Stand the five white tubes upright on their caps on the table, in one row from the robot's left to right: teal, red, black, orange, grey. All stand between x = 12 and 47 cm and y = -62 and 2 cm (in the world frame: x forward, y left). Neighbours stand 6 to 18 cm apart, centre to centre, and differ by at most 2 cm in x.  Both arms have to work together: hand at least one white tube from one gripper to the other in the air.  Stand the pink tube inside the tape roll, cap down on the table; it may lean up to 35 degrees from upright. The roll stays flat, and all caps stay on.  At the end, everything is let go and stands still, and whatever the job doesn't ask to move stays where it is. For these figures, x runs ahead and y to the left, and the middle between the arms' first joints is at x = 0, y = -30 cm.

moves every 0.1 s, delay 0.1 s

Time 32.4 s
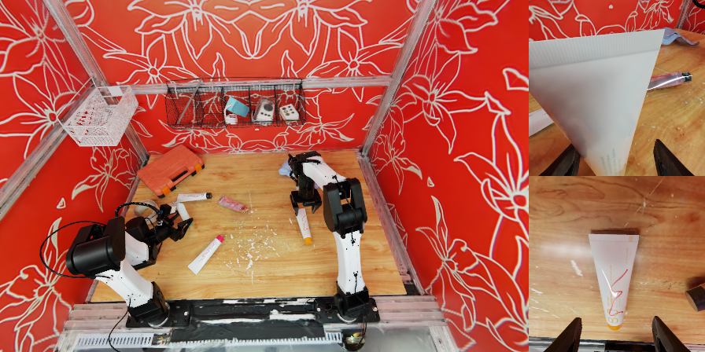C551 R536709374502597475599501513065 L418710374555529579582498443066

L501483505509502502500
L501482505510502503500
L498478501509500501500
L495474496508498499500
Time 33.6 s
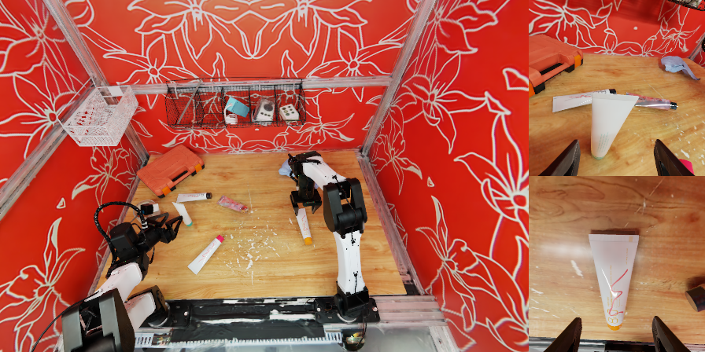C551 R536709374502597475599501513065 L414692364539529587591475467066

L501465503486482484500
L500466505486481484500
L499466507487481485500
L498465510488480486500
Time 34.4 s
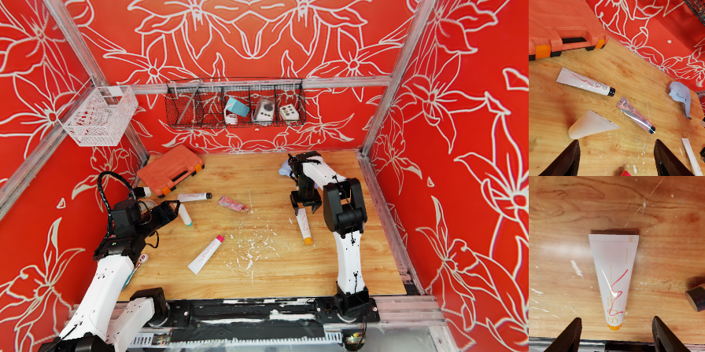C551 R536709374502597475599501513065 L416679367521553582581443516066

L500472521491480488500
L500471523492480489500
L501475524491481489500
L501478526491481489500
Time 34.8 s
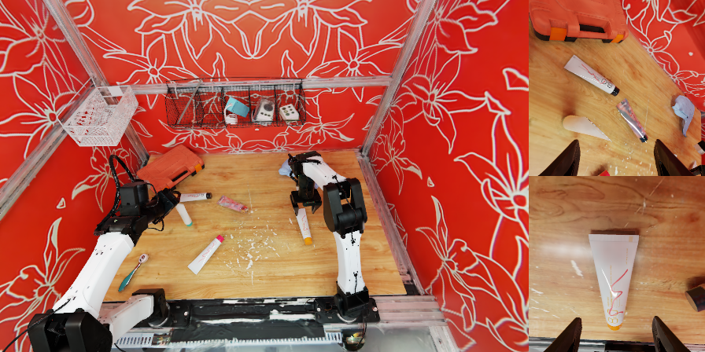C551 R536709374502597475599501513065 L417677372514565575571441538066

L502482527491482489500
L504486527490482489500
L505490528489483489500
L506493529489484490500
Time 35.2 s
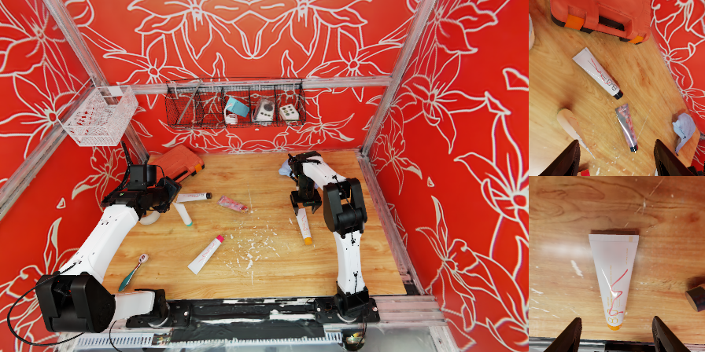C551 R536709374502597475599501513065 L417677379508577563556444561066

L506498530489484490500
L506502530488485490500
L507506530488485490500
L508509530487486490500
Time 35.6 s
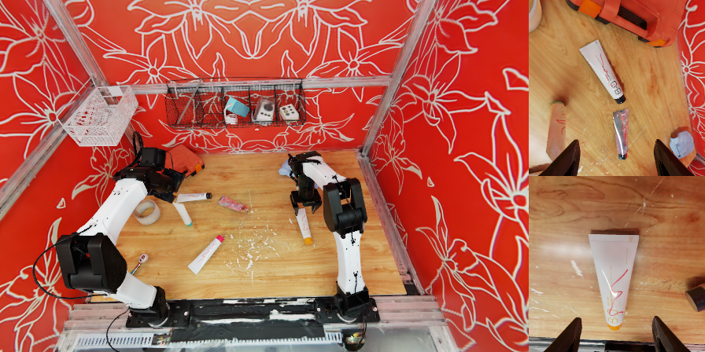C551 R536709374502597475599501513065 L417681388507587548540453579066

L508514529486486490500
L508518529486487490500
L509523527485487490500
L508526524485487490500
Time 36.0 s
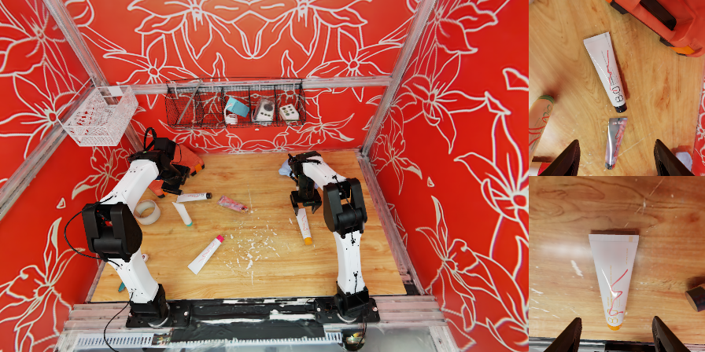C551 R536709374502597475599501513065 L419692398509595529523470593066

L506515517490490492500
L505514514491491493500
L505511512492493493500
L506512516493493494500
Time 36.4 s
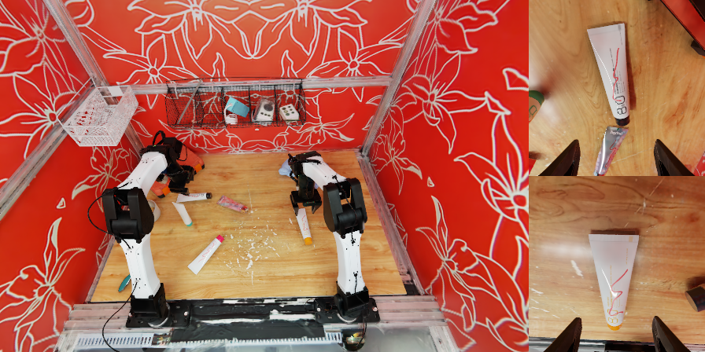C551 R536709374502597475599501513065 L419700401512598516513482597066

L505512513495494495500
L505509509495495495500
L505505508496496496500
L504502510498496496500
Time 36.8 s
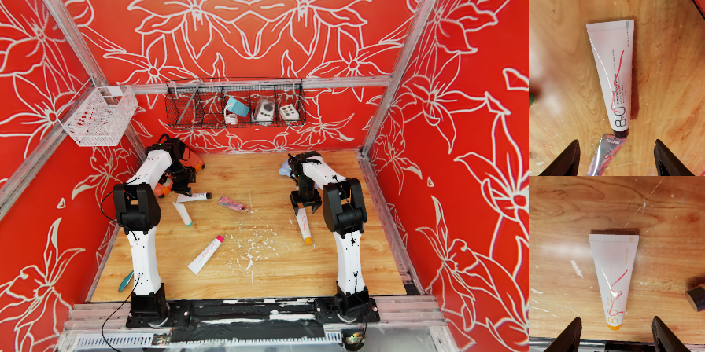C551 R536709374502597475599501513065 L420706404515599508507491599066

L504503508498497496500
L504503506498497497500
L504502507499497497500
L504502507499497497500
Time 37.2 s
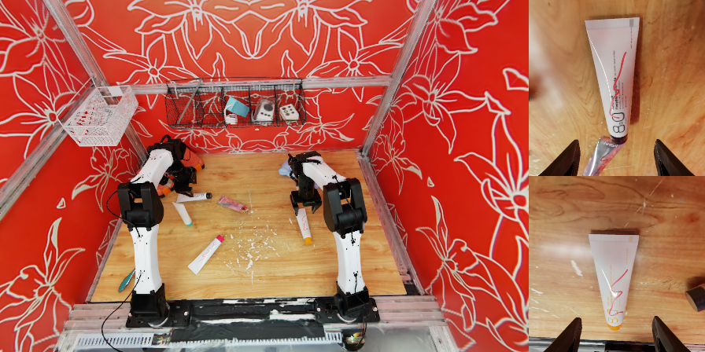C551 R536709374502597475599501513065 L420709405517598503504496600066

L504502507498497497500
L504499507499498497500
L503497506
L503495504
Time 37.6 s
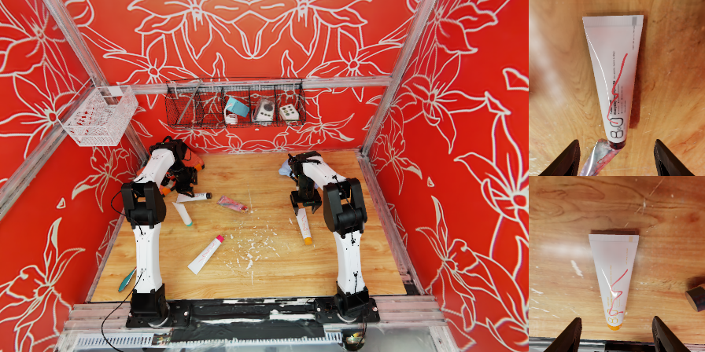C551 R536709374502597475599501513065 L420711405519598500502500600066

L503494505
L503495506503499499500
L503495507503499499500
L503496507503499499500
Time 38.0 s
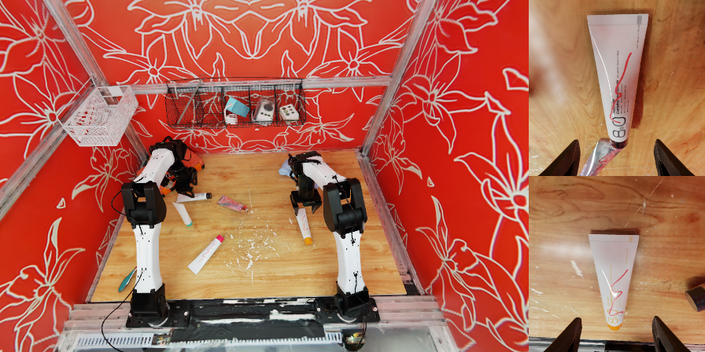C551 R536709374502597475599501513065 L420711405519598499501501600066

L502496506
L502499503
L501500502
L501501502
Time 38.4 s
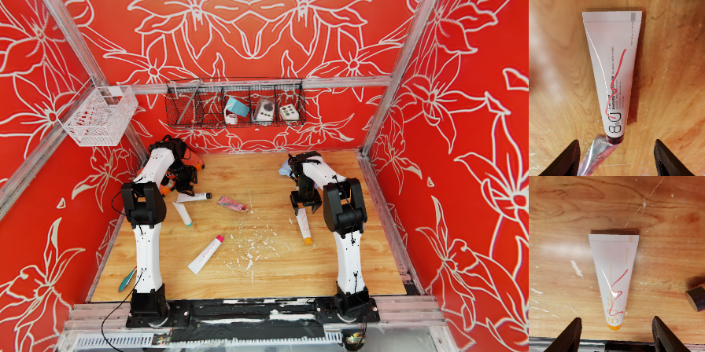C551 R536709374502597475599501513065 L421710406520598501501499600066

hold
hold
hold
hold
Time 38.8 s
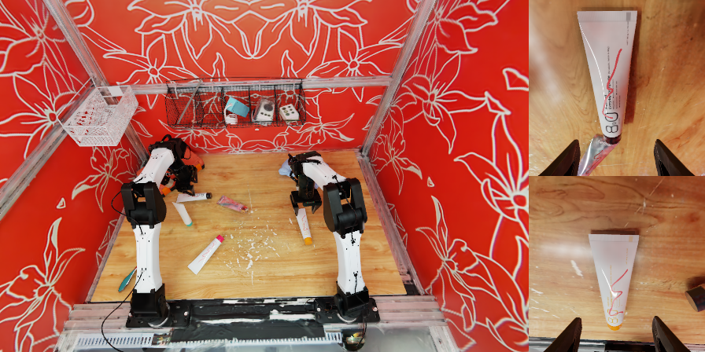C551 R536709374502597475599501513065 L421710407520598502500498600066

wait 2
L496503497499500498500
L492504496499500497500
L488509496500501493500
L484513497501501490500
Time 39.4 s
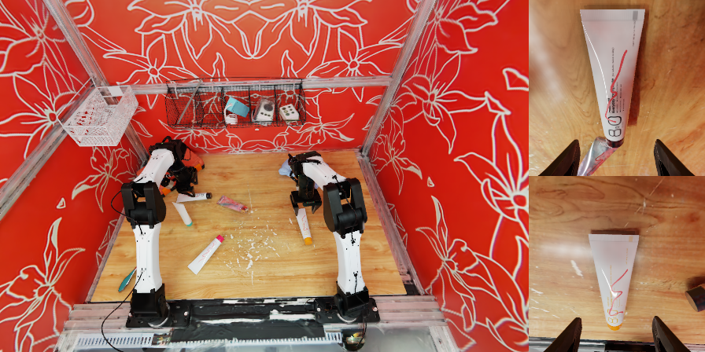C551 R536709374502597475599501513065 L421712406522598500500500600066

L490516499502501490500
L498513503504502492500
L506510506505503494500
L508505506505503496500
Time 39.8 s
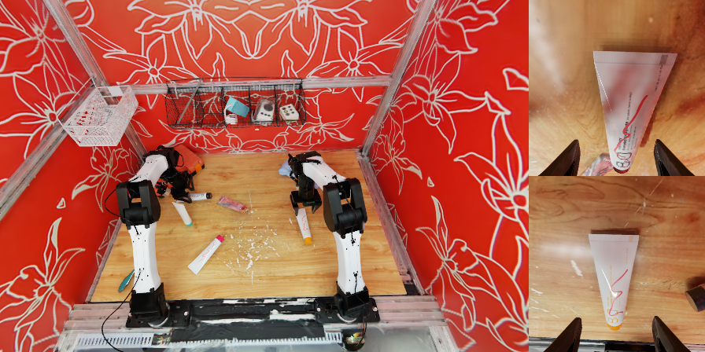C551 R536709374502597475599501513065 L416719403530595498498503600066

L507504506505502497500
L507505504504502498500
L507504504503502498500
L507502504503502499500
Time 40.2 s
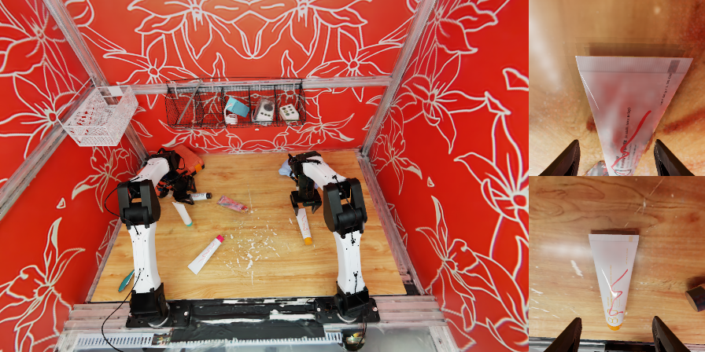C551 R536709374502597475599501513065 L417723404532595500498501600066

L507501504503502499500
L507503502502502499500
L507505501
L506503501
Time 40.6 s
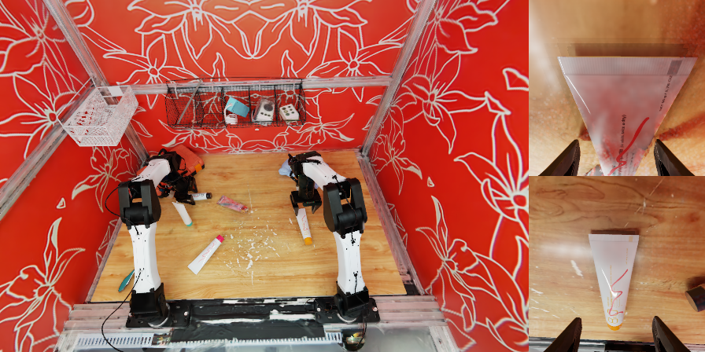C551 R536709374502597475599501513065 L418724405533595501499499600066

L506501501501502499486
L505499501501502499486
L505499501501502499492
L505499501
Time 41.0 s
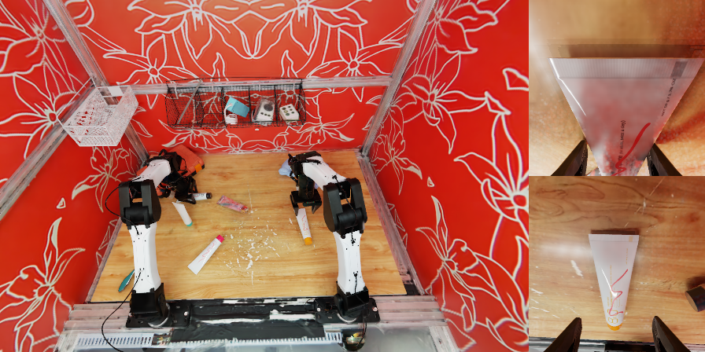C551 R536709374502597475599501513065 L418725405533594502499499600052

L505499500
L504499500
L502499500500501500460
L500499500500501500460
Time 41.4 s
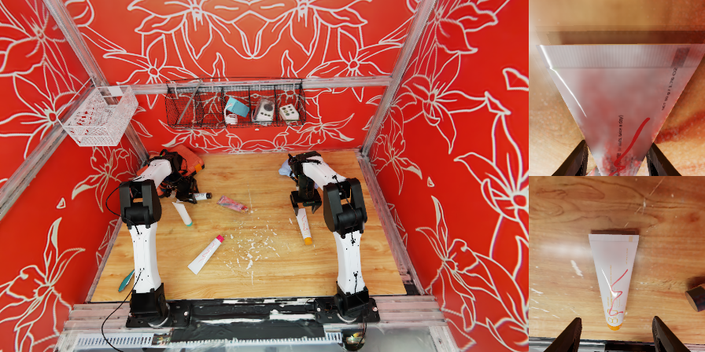C551 R536709374502597475599501513065 L420725405533594502500498600045

L500500500500500500463
L500499500500500500463
L500500500500500500463
hold
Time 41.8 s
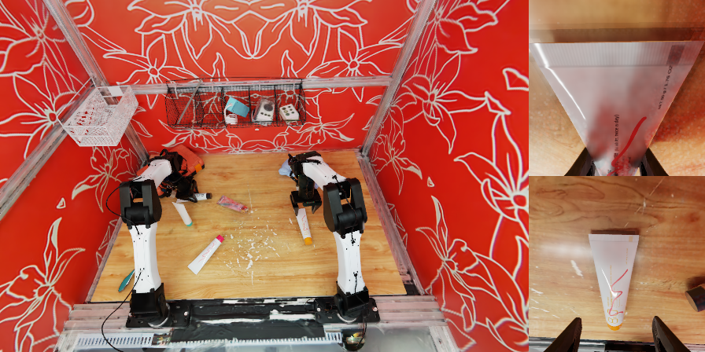C551 R536709374502597475599501513065 L420725405534594502500498600038

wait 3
L501493500503501502490
L502487501505502503490
L510474501512505506490
L517461503517507509490
L523450505523509512490
L525443512528509513490
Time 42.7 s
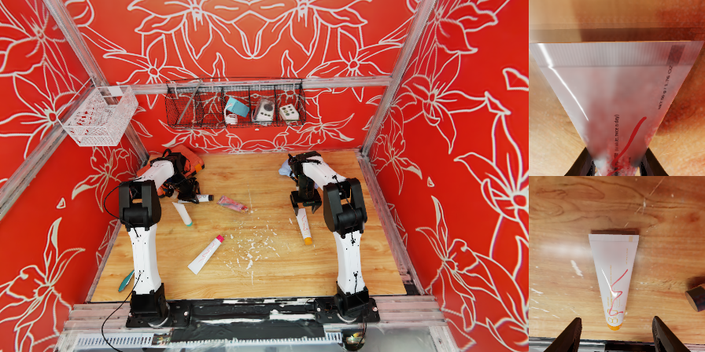C551 R536709374502597475599501513065 L425720402528596506508491599038

L524446512530508513490
L522452511529507513490
L522458509529507514490
L522460509529507514490
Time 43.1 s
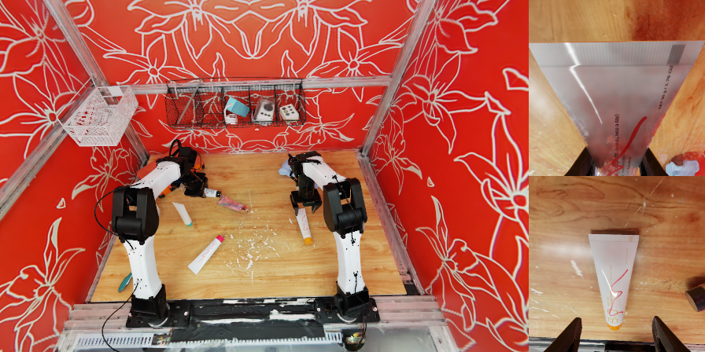C551 R536709374502597475599501513065 L436708400520595525522471593038

L523459508530508514490
L522458509531507514490
L522458508532507514490
L522458508532507514490
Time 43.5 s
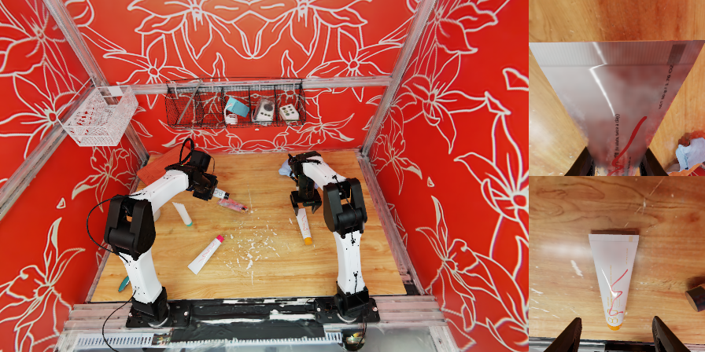C551 R536709374502597475599501513065 L445703397513591540536458584038

L522460507532507514490
L522460507532507514490
L521461505532507514490
L521461504531507514490
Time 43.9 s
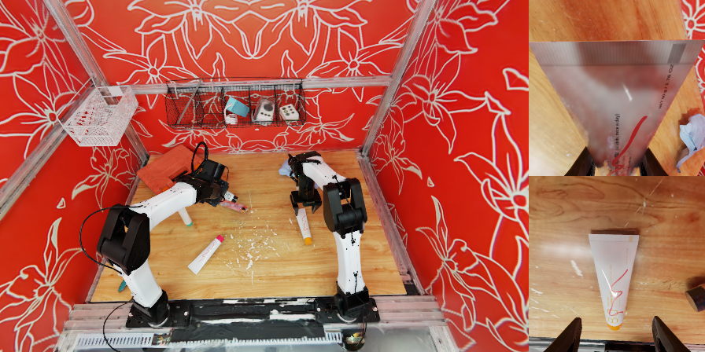C551 R536709374502597475599501513065 L456698393507581558555448565038

L521462502531507514490
L522462502531506514490
L522464500531506515490
L521465499530506515490
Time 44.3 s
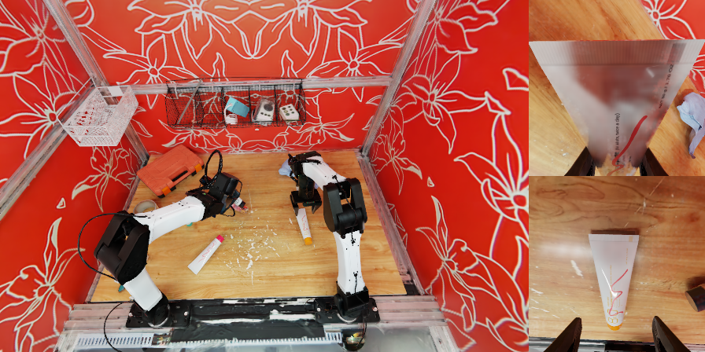C551 R536709374502597475599501513065 L464697389504571570570448549038

L520467498529506515490
L519468498529506515490
L520471497528505515490
L520475496527505516490
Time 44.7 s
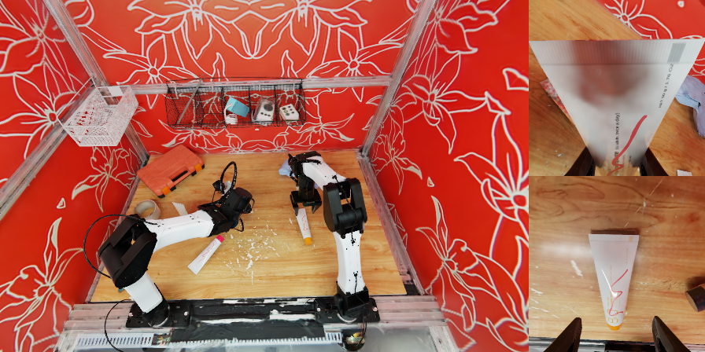C551 R536709374502597475599501513065 L472696384503557582585456528038

L519483496524505517490
L518491496522504518490
L515495497520503518490
L514495497519502517490
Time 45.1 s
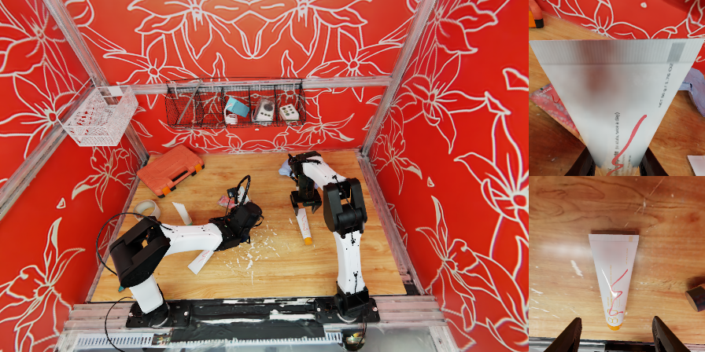C551 R536709374502597475599501513065 L480698379503544590595472511038

L510494498517501514490
L508494499515500513490
L505494501513499510490
L503495502512499509490
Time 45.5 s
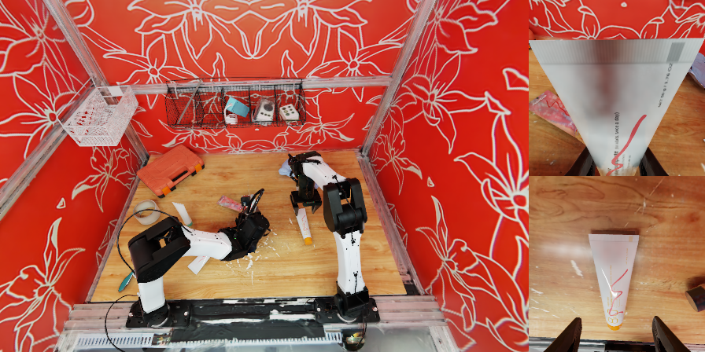C551 R536709374502597475599501513065 L485703377502535594600493501038

L500494503511498506490
L499494503510498504490
L498495504508497501490
L498496504507497498490
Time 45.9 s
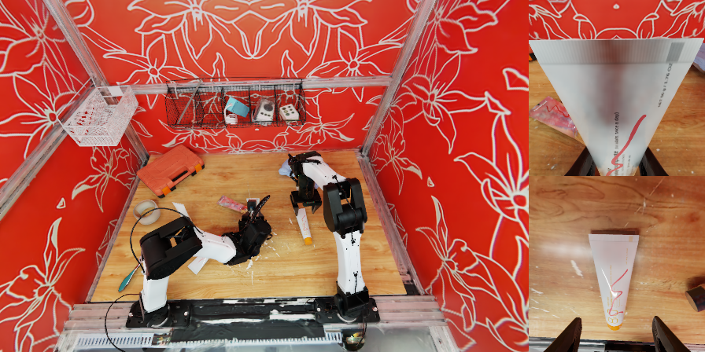C551 R536709374502597475599501513065 L486706377501532595600502498038

L498494503507496497490
L497495503506496496490
L497495503506496496490
L497493503506496495490
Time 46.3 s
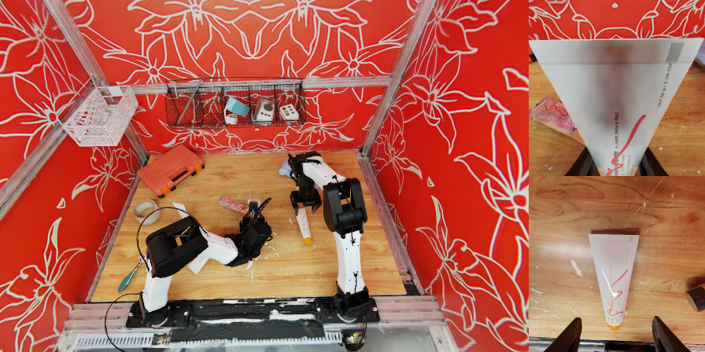C551 R536709374502597475599501513065 L486708377501531595600504498038

L497495502505496495490
L497498502505497496490
L497499501504497496490
L497501501504497497490
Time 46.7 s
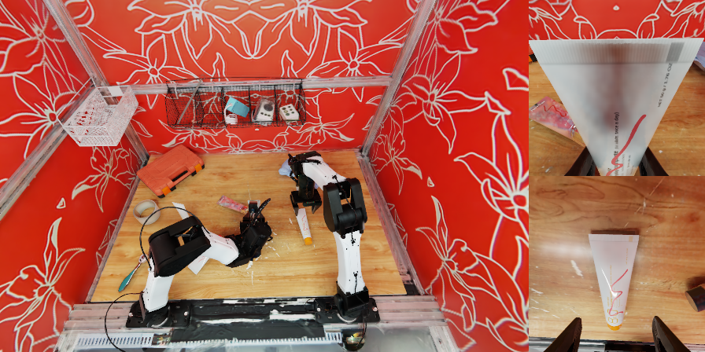C551 R536709374502597475599501513065 L487709377500529596600503499038

L496502500503498498490
L496504500502498498490
L496504500
L496505500
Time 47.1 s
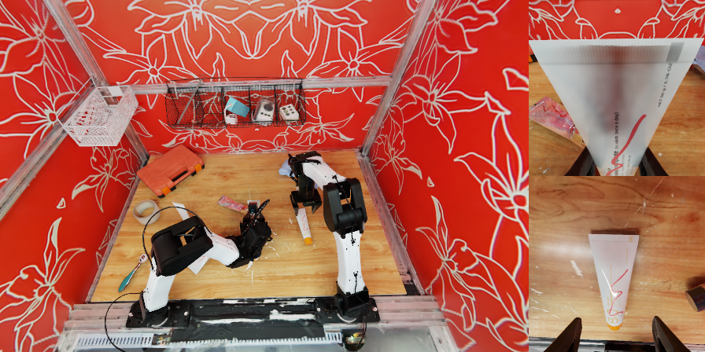C551 R536709374502597475599501513065 L487709378500527596600501500038

L496505500
L496505500
L496504499
L496504499
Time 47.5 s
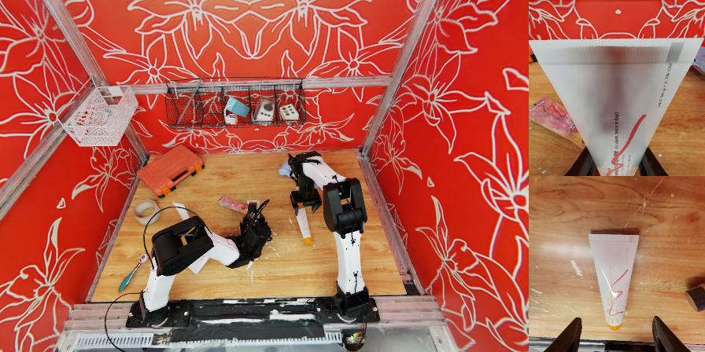C551 R536709374502597475599501513065 L487709378500526596600500500038

L497505499
L497504500
L497504500
L497504499
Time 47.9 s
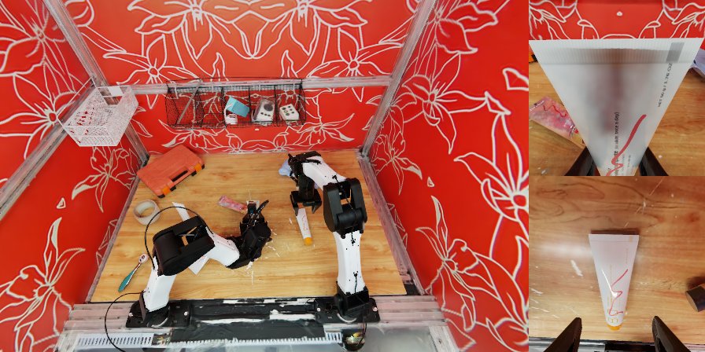C551 R536709374502597475599501513065 L486709378499525597600499501038

L498504499
L498504500
L498504500
L498504500
L499504499
L499504499
L499504499
L499503499
L500502499500500501529
L500500499500500500529
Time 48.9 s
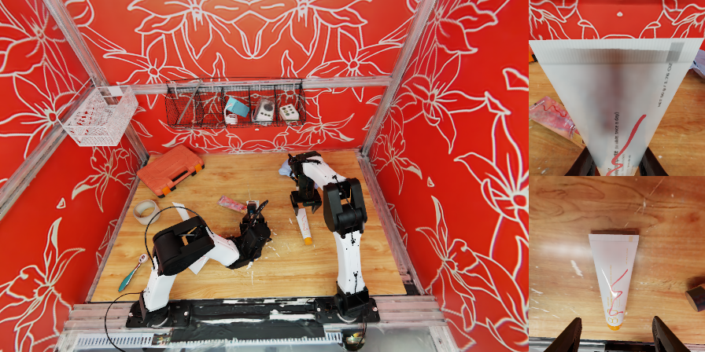C551 R536709374502597475599501513065 L486709378499525597600499501039

L500499500500500500526
L505486502503500495500
L509476505506500491500
L510474506506500490500
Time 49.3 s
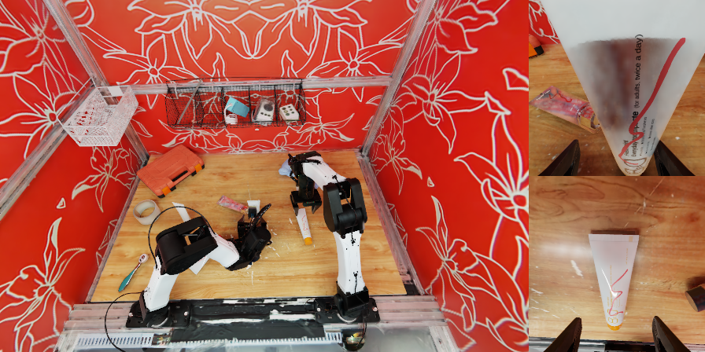C551 R536709374502597475599501513065 L483715376497531595600509501066

L509472497505501489500
L508470489503502488500
L501469476497503485500
L496466468493504482500
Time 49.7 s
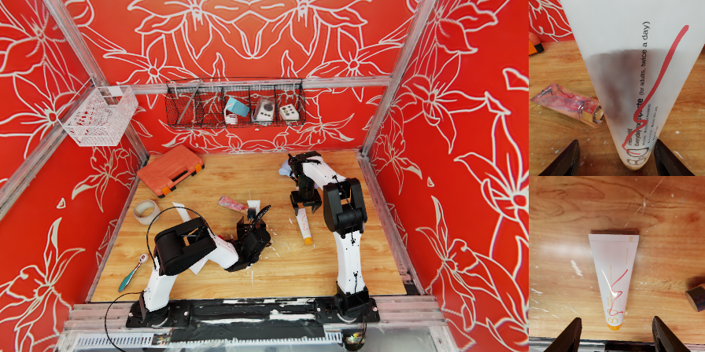C551 R536709374502597475599501513065 L483715372499533594600507499066

L496469474493503482500
L491477481489501482500
L486486486485500483500
L480489491481499483500
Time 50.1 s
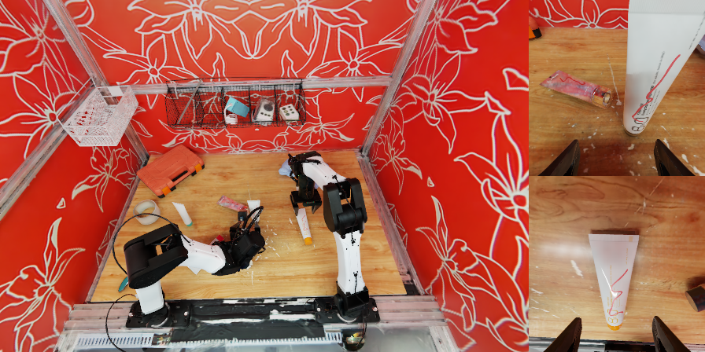C551 R536709374502597475599501513065 L479710364505542590600496496066

L478487498480497481500
L479489506479495482500
L482492507479494483500
L486490511479494483500
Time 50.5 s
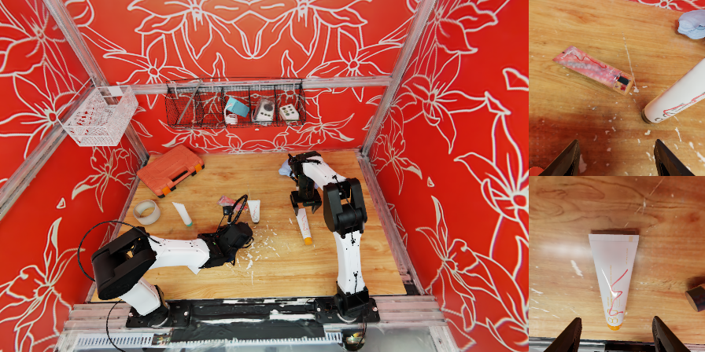C551 R536709374502597475599501513065 L468712363506564577598483506066

L492484516481494482500
L495478521482493481500
L497477522483492481500
L498478524483492482500
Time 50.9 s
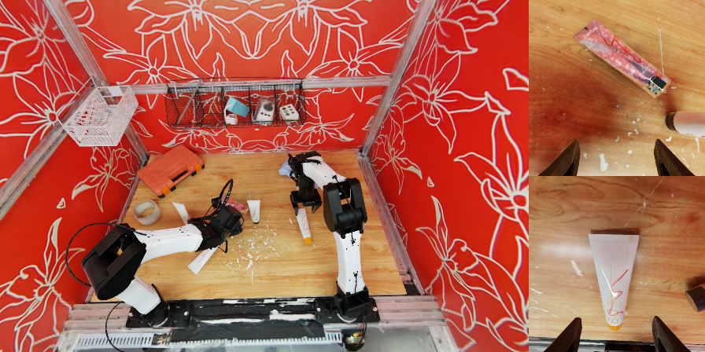C551 R536709374502597475599501513065 L462712367507578562595476520066

L498482524483492483500
L497487524482492485500
L497488524481491486500
L498485526482491486500
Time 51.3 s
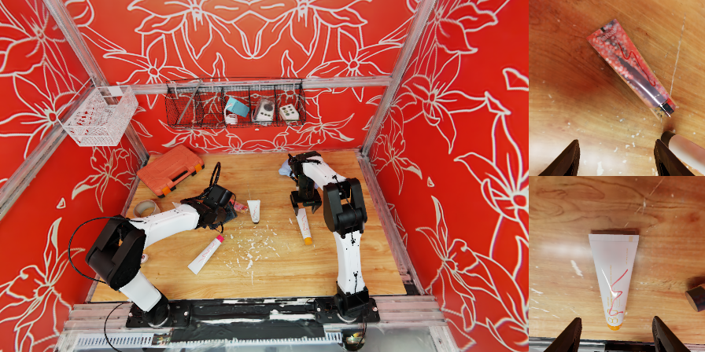C551 R536709374502597475599501513065 L458711374511588545588470537066

L499484527483490486500
L499485526483490487500
L499486525482489487500
L499487525482489488500
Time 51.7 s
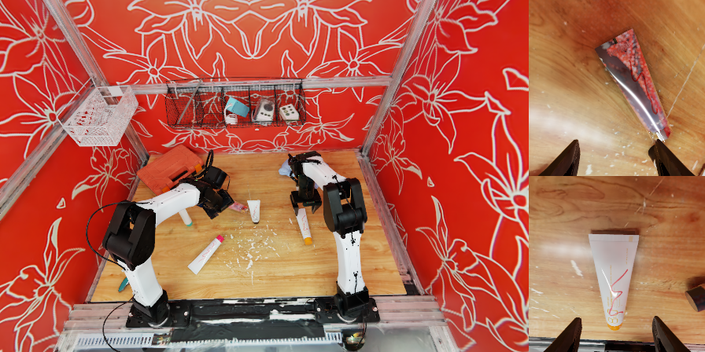C551 R536709374502597475599501513065 L455711382516595527579472554066

L499487524482488488500
L499487522482488489500
L500487519483488490500
L501488512487491492500
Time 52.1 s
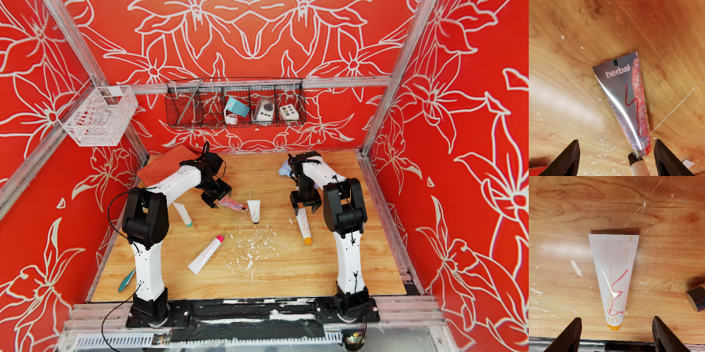C551 R536709374502597475599501513065 L454711392523597508567478571066

L501488509488492493500
L502488508490493493500
L502488512491493493500
L500489510493493494500
